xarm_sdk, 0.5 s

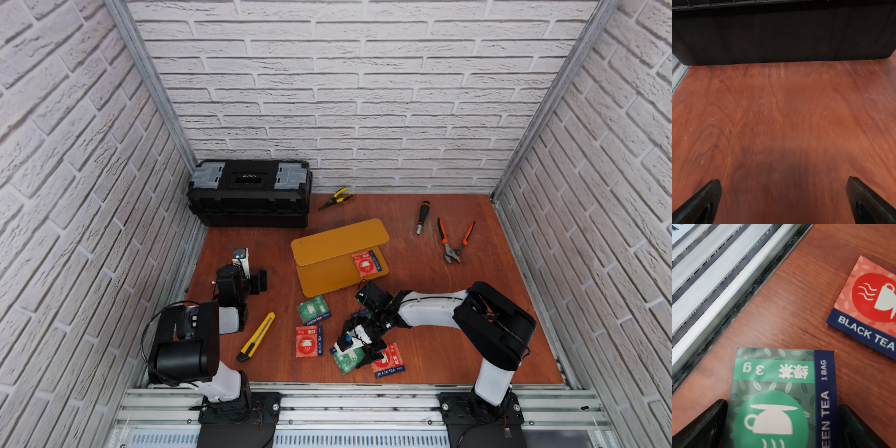R 139 18 14, -34 56 -76, 86 51 0, 78. L 374 346 58, 86 8 -51, 5 -100 -7, 89. Camera -115 62 931, 61 0 -79, 0 -100 0
right.set_servo_cartesian([139.1, 17.8, 13.6, -179.8, -40.8, 120.7])
right.set_gripper_position(746)
left.set_servo_cartesian([374.0, 346.3, 58.1, -171.6, -59.2, -4.4])
left.set_gripper_position(850)

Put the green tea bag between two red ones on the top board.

right.set_servo_cartesian([139.0, 14.6, 46.2, -179.7, -39.6, 120.6])
right.set_gripper_position(685)
left.set_servo_cartesian([374.0, 346.3, 58.2, -171.7, -59.2, -4.4])
